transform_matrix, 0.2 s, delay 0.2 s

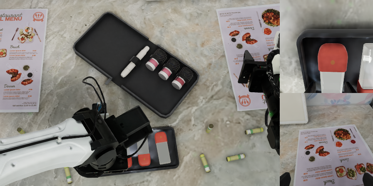R 385 -304 93, 91 -6 -41, -6 -100 2, 92. L 153 72 22, 1 2 -100, 9 -100 -2, 38. Camera 3 -4 850, 36 0 -93, 0 -100 0
right matrix: 0.414 -0.058 0.908 0.385 -0.006 -0.998 -0.061 -0.304 0.910 0.019 -0.414 0.093; gripper: 0.092
left matrix: 0.996 0.091 0.010 0.153 0.091 -0.996 0.024 0.072 0.012 -0.023 -1.000 0.022; gripper: 0.038

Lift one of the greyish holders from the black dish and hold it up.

left matrix: 0.996 0.091 0.024 0.158 0.091 -0.996 0.012 0.070 0.025 -0.010 -1.000 0.017
